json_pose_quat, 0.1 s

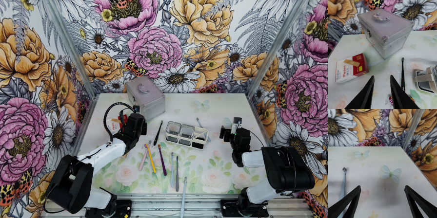R 381 -327 99, 92 -15 -36, -14 -99 7, 93. L 382 188 158, 83 -2 -55, -5 -100 -4, 34. Camera -140 55 883, 65 0 -76, 0 -100 0
{"right": {"position": [0.381, -0.327, 0.099], "rotation": [0.068, 0.825, -0.038, 0.560], "gripper": 0.093}, "left": {"position": [0.382, 0.188, 0.158], "rotation": [0.005, -0.881, 0.029, -0.473], "gripper": 0.034}}

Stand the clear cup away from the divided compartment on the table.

{"left": {"position": [0.379, 0.155, 0.163], "rotation": [0.003, -0.905, 0.049, -0.423], "gripper": 0.032}}
